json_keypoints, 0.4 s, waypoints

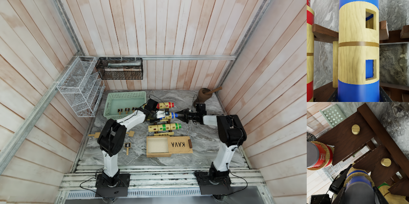R 408 -127 100, 29 91 -31, -59 -8 -80, 35. L 398 15 101, 40 -44 -80, -91 -7 -41, 46. Camera -118 62 904, 63 -1 -77, -2 -100 0
{"right": {"points": [373.0, -236.0, 136.7, 424.0, -124.9, 121.9, 391.9, -129.5, 78.0]}, "left": {"points": [349.7, 67.6, 197.8, 368.0, 12.4, 87.8, 427.6, 17.3, 114.9]}}

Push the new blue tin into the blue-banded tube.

{"right": {"points": [373.7, -231.3, 137.2, 420.5, -120.4, 117.8, 395.7, -124.4, 82.9]}, "left": {"points": [349.8, 66.9, 198.1, 374.6, 12.1, 90.9, 423.0, 16.2, 113.3]}}
